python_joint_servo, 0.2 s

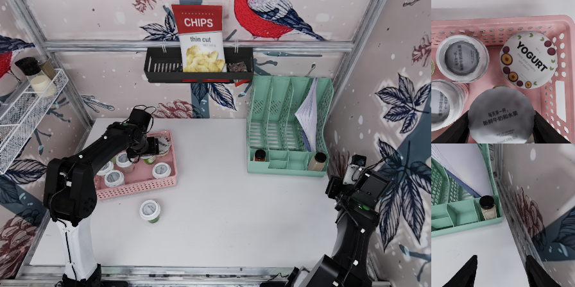R joints -39 65 43 -15 -16 -12, 301 -478 187, 77 -24 -59, -30 -95 0, 54. L joints -13 118 98 -47 -7 -20, 479 215 108, 39 5 -92, 15 -99 1, 67. Camera -110 -65 877, 64 0 -77, 1 -100 0
right.servo_j([-0.674, 1.140, 0.752, -0.260, -0.281, -0.214])
right.gripper.move(0.054)
left.servo_j([-0.221, 2.058, 1.703, -0.814, -0.122, -0.350])
left.gripper.move(0.067)

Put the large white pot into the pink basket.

left.servo_j([-0.225, 2.129, 1.673, -0.756, -0.121, -0.355])
left.gripper.move(0.063)
